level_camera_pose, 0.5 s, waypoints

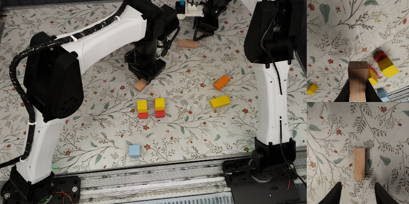R 155 636 616, -33 94 1, 9 3 100, 51. L -26 615 403, -4 100 -4, 80 1 -60, 24. Camera 708, 0 88 47, 100 0 0
R539659404467594501509503600051 L494654351496600496580501440024

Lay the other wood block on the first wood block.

R539659404467594500509503600050 L496651343498600499545500411017
